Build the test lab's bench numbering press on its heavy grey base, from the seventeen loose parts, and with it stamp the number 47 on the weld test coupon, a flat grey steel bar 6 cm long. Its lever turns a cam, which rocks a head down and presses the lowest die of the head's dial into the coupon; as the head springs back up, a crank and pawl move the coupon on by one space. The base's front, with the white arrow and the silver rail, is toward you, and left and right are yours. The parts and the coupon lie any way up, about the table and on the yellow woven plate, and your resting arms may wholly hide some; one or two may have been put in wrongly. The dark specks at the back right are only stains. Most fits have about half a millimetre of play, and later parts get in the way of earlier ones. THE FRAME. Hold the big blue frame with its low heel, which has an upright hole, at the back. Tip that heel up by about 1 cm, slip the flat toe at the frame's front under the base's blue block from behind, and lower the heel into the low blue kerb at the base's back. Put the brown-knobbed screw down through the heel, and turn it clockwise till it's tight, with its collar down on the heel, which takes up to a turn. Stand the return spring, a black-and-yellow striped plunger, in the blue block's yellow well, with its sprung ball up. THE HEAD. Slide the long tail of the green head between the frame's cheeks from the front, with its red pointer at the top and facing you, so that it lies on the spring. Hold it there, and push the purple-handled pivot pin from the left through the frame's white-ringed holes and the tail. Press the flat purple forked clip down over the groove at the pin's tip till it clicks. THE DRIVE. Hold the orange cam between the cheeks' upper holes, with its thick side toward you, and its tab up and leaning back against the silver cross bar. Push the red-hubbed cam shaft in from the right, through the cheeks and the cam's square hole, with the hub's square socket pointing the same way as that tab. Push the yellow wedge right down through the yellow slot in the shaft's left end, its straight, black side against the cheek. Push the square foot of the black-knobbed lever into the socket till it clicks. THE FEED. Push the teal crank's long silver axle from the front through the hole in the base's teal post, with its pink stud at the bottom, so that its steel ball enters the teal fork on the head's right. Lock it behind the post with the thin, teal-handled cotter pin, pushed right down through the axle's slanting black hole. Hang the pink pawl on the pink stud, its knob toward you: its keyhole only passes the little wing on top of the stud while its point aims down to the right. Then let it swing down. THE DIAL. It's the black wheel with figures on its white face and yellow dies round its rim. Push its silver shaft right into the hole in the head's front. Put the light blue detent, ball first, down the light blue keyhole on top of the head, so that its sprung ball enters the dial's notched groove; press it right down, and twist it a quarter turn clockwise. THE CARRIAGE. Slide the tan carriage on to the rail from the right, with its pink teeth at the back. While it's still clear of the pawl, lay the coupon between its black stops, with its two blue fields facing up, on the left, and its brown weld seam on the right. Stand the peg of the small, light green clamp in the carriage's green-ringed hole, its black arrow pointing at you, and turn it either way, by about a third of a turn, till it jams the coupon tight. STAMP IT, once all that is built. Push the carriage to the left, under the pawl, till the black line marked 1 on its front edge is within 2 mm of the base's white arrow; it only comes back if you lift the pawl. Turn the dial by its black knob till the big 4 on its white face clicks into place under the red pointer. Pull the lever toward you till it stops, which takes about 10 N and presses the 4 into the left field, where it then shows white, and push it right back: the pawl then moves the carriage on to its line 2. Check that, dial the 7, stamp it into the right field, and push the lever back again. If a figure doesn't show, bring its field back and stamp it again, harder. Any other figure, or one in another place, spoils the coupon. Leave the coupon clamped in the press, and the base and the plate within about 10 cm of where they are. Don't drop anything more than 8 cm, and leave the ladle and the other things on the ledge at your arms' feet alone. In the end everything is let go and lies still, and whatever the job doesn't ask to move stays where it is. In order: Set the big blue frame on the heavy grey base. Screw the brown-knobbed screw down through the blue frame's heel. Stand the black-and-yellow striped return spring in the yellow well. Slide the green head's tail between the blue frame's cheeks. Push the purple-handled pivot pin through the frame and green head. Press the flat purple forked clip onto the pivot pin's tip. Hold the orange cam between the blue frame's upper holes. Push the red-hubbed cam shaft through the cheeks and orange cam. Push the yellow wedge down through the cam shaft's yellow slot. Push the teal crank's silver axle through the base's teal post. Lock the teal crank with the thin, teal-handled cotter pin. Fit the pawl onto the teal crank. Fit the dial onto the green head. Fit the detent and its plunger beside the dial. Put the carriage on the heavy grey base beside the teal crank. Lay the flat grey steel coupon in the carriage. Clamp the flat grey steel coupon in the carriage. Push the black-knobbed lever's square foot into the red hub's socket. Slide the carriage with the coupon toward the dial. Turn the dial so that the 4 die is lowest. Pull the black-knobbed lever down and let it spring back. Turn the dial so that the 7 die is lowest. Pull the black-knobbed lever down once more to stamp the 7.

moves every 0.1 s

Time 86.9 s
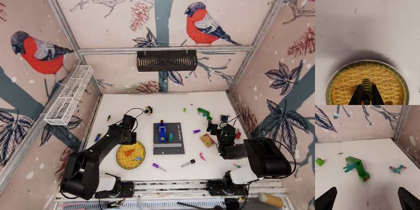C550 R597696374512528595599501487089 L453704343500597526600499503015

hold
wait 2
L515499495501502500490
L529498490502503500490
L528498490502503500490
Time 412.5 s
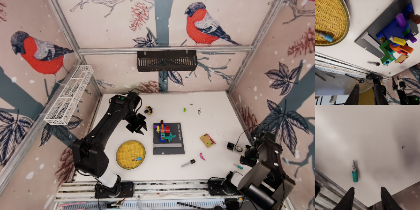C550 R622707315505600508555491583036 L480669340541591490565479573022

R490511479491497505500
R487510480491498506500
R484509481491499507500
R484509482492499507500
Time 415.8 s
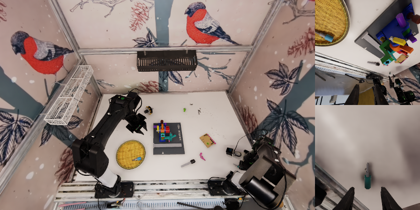C550 R620714309499600500554501584036 L480669340541591490565479573022

R502515501
R501511500
R500510500
R500510500
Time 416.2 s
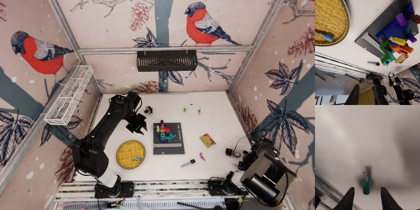C550 R621716310500600500554500584036 L480669340541591490565479573022

R499511499
R499512499
R499511500
R500510500
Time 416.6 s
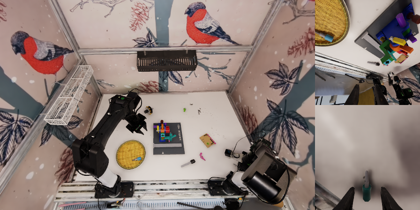C550 R621719310500600500554500584036 L480669340541591490565479573022

R500507500
R499505500
R499504499
R498504498
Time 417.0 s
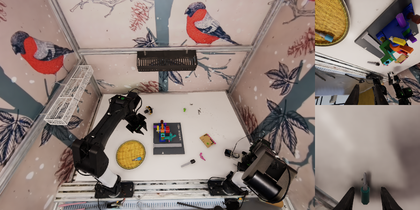C550 R621720310500600501554499584036 L480669340541591490565479573022

R498503498
R499502499
R498502499
R498502499
R499502499500501500464
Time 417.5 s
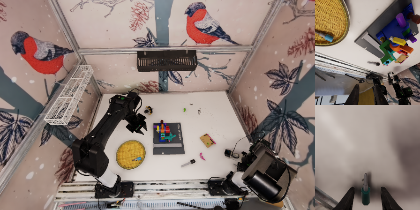C550 R621721310500600501554499584036 L480669340541591490565479573022

R499502499500501500464
R499502499500501500484
R497502498500501501490
R497502498500501501490
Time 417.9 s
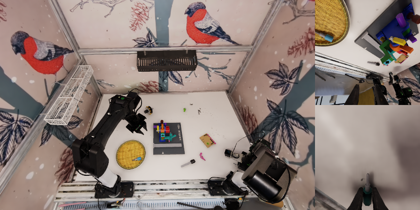C550 R621720310501600501554499584011 L480669340541591490565479573022

R497502498500501501490
R498493498
R498484499
R498477499
R499470500
R500477500
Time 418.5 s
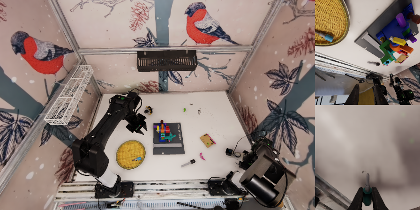C550 R621715310501600502554498584011 L480669340541591490565479573022

R497486498
R497493498
R498494500
R500494501
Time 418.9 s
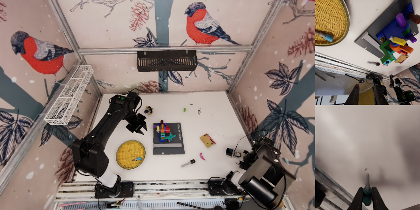C550 R620714309500600500554500584011 L480669340541591490565479573022

R501494502
R501494502
R501495502
R500497501
